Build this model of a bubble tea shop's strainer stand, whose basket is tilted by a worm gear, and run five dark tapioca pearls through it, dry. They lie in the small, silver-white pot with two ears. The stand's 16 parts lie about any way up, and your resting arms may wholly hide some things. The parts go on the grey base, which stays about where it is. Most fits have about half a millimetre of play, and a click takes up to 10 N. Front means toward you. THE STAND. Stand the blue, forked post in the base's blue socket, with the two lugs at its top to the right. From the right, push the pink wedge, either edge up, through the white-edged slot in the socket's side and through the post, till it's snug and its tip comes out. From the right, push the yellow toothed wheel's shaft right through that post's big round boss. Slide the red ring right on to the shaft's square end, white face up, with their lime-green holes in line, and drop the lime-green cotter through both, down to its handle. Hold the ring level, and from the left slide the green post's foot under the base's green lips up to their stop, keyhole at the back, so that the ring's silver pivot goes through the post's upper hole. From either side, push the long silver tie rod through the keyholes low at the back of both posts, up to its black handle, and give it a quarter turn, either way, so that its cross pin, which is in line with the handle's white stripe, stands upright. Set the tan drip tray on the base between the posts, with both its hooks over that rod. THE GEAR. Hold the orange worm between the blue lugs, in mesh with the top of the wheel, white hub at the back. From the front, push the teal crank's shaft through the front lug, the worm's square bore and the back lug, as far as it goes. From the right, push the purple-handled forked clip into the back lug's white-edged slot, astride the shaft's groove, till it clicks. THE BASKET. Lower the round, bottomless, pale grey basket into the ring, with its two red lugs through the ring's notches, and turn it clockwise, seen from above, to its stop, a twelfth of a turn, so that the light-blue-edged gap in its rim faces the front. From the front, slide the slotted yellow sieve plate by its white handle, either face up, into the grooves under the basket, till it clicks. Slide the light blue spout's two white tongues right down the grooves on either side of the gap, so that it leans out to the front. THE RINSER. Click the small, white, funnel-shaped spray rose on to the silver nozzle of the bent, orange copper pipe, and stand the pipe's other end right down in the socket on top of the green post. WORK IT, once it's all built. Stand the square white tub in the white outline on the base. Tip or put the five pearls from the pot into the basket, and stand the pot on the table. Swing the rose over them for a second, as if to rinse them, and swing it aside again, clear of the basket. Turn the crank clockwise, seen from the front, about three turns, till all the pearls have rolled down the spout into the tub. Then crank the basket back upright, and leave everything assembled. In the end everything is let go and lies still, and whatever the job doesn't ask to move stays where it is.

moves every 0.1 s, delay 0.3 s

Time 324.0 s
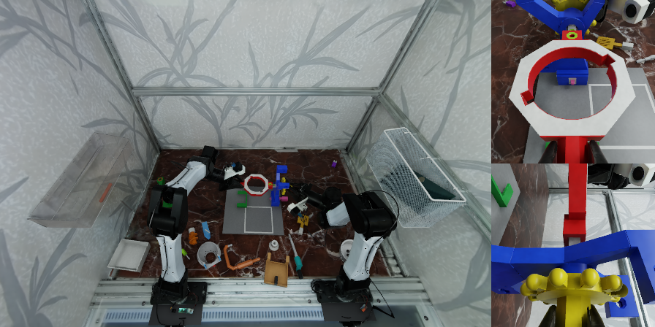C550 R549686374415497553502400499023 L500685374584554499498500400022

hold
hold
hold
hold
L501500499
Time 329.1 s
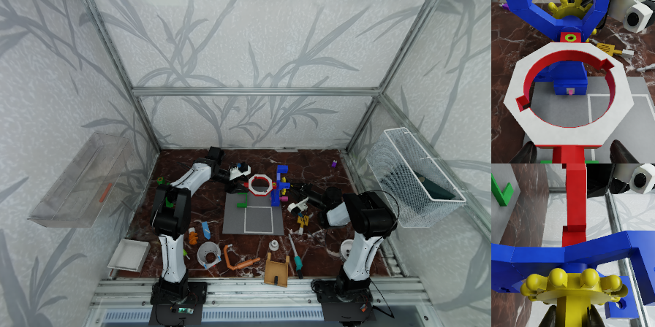C550 R549686374415498553502400499023 L506686373585552497498498400056

L498498500
L498498500
L485493496498501501500
L473488491495502501500
L460483492491497503500
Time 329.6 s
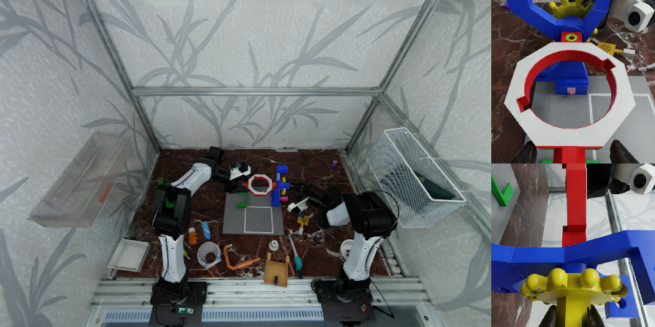C550 R549686374415497553502400499023 L506686373585553498498499400056

L452481494488492505500
L451484493485486508500
L454486491483483510500
L458491487481481511500
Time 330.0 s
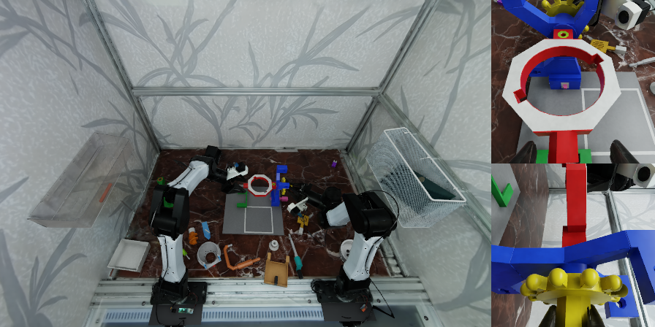C550 R549686374415497553502400499023 L501684371584554495498495400056

L458496486478479512500
L457502483477477513500
L458506482476476513500
L460507480476475513500
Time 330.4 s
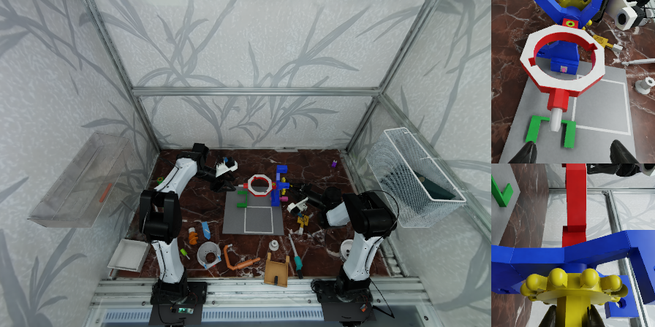C550 R549686374415497553502400499023 L490677369581559500512483402056

L461506480477475513500
L462506480477475513500
L462507479477475513500
L463508477477475512500
